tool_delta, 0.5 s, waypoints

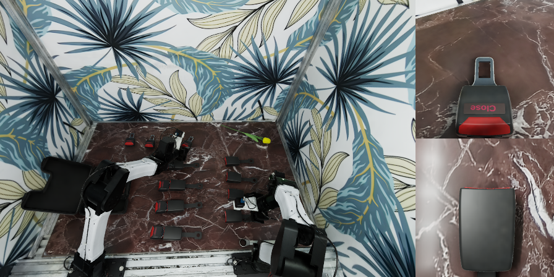R 187 822 255, -52 85 -2, -5 0 100, 66. L -106 833 591, 35 53 77, 91 -1 -41, 72. Camera 894, 3 79 61, 100 -4 0

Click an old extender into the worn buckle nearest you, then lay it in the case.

R496501550497516502501 L492500552500503500500
